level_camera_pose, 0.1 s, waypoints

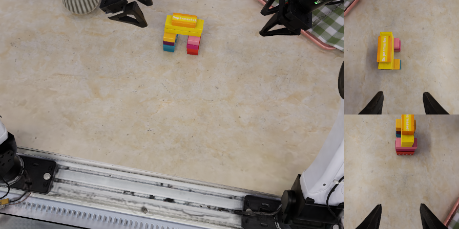R 213 565 472, -55 83 10, 17 -1 99, 52. L -54 559 489, 56 83 -6, -17 5 -98, 52. Camera 717, 1 92 40, 100 -1 0
R553641368445583510517499599052 L487640372556583494483505402052

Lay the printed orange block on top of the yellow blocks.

R553641368445583510517499599054 L485636372559581497483508402053
